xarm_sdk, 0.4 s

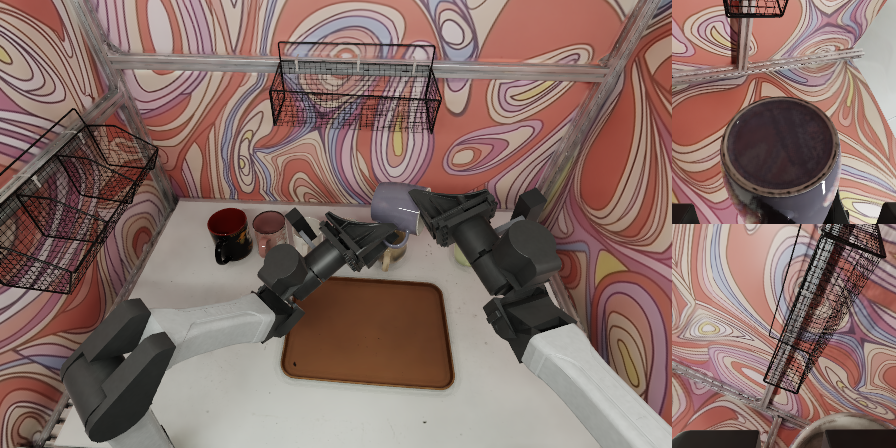R 366 -113 393, 89 42 19, 31 -24 -92, 5. L 333 -78 334, 59 -73 35, -29 21 93, 33. Camera -85 -11 790, 69 5 -72, 6 -100 -1
right.set_servo_cartesian([365.7, -112.9, 392.7, -78.3, -20.1, -68.6])
right.set_gripper_position(63)
left.set_servo_cartesian([332.9, -77.7, 333.5, 69.3, -5.1, 40.6])
left.set_gripper_position(375)

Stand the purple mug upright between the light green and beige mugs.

right.set_servo_cartesian([365.0, -112.9, 394.8, -77.4, -19.8, -68.6])
right.set_gripper_position(0)
left.set_servo_cartesian([333.3, -78.0, 332.0, 69.7, -5.0, 40.6])
left.set_gripper_position(355)
